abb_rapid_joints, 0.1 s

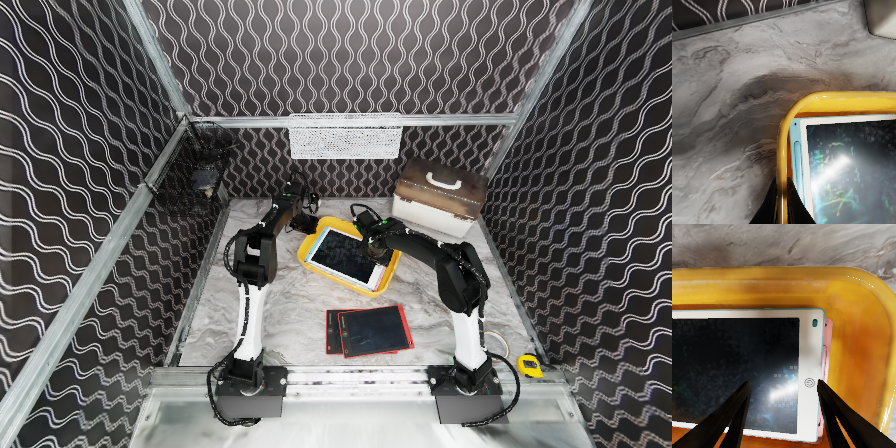R joints 35 119 94 -52 12 60, 387 -75 70, 29 -5 -96, -43 -90 -9, 70. L joints -12 135 117 -53 17 12, 511 153 66, 23 -33 -91, -47 -86 19, 9. Camera -133 59 897, 63 0 -77, 0 -100 -1
T_ROB_R: MoveAbsJ [35.0,119.1,94.0,-51.9,12.1,59.7], vmax, fine, tool0;
T_ROB_R: g_MoveTo 69.9;
T_ROB_L: MoveAbsJ [-11.8,135.3,116.6,-53.1,16.9,12.5], vmax, fine, tool0;
T_ROB_L: g_MoveTo 8.7;

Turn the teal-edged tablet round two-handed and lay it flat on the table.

T_ROB_R: MoveAbsJ [34.8,119.8,93.3,-51.9,15.8,60.8], vmax, fine, tool0;
T_ROB_R: g_MoveTo 70.1;
T_ROB_L: MoveAbsJ [-11.8,135.7,117.1,-54.0,16.3,12.6], vmax, fine, tool0;
T_ROB_L: g_MoveTo 0.0;
